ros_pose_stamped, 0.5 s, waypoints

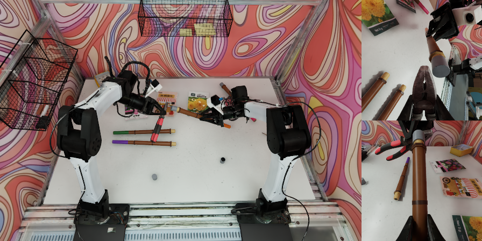R 376 -87 126, 2 96 -29, 100 -1 1, 19. L 365 86 173, -7 -86 -51, -54 -40 74, 25. Camera -144 14 854, 57 -1 -82, -1 -100 1
right_pose: {position: {x: 0.3759, y: -0.0875, z: 0.1259}, orientation: {x: -0.570, y: -0.567, z: -0.427, w: 0.414}}
right_gripper: {position: 0.0185}
left_pose: {position: {x: 0.3648, y: 0.0856, z: 0.1734}, orientation: {x: 0.828, y: -0.265, z: 0.109, w: 0.482}}
left_gripper: {position: 0.0250}

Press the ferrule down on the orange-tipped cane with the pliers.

right_pose: {position: {x: 0.3758, y: -0.0875, z: 0.1259}, orientation: {x: -0.570, y: -0.567, z: -0.427, w: 0.415}}
right_gripper: {position: 0.0000}
left_pose: {position: {x: 0.3645, y: 0.0703, z: 0.1905}, orientation: {x: 0.807, y: -0.264, z: 0.118, w: 0.515}}
left_gripper: {position: 0.0000}
